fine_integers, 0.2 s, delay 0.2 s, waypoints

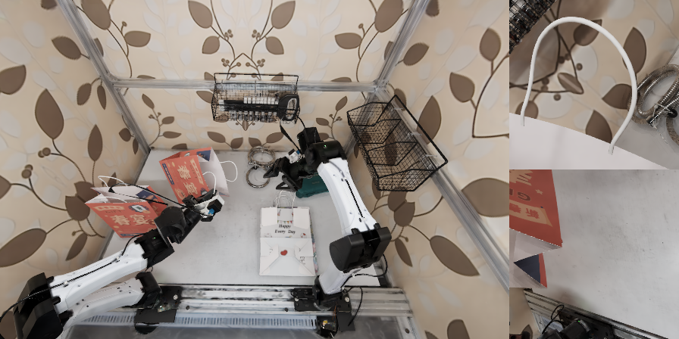R 312 -121 300, 11 68 -72, -25 -69 -68, 61. L 280 87 276, 87 -48 -7, -37 -57 -73, 3. Camera -118 -60 891, 63 0 -77, 1 -100 0
31232,-12145,30029,-23540,3511,-72,6083,28002,8682,27640,-16972,13255,-19754,295

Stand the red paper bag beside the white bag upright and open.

29817,-15533,30335,-24219,2133,-1349,6108,26687,9617,30909,-19072,12168,-21781,0
